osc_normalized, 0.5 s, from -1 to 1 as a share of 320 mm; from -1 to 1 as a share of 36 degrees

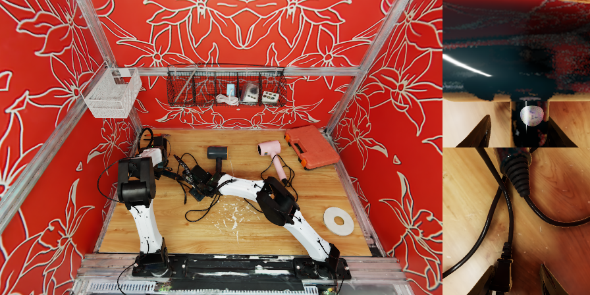R 320 196 15, 33 42 -85, 80 -60 2, 47. L 416 409 28, 21 37 -91, 95 -30 10, 58. Camera -151 65 889, 65 1 -76, 1 -100 -1

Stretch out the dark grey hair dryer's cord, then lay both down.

[-0.046, -0.101, 0.194, -0.065, 0.047, -0.016, 0.00, -0.015, -0.086, 0.222, 0.018, 0.010, -0.135, -0.20]
